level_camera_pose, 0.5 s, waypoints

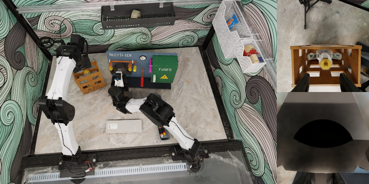R -113 881 560, 6 10 99, 100 -1 -6, 34. L -319 772 556, -15 92 36, 92 -1 40, 51. Camera 992, -1 89 46, 100 1 0
R472720390506510599600499494034 L420693389485592536592499540051

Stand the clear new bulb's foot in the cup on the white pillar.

R472720390506510599600499494025 L420696391485593534592500540051
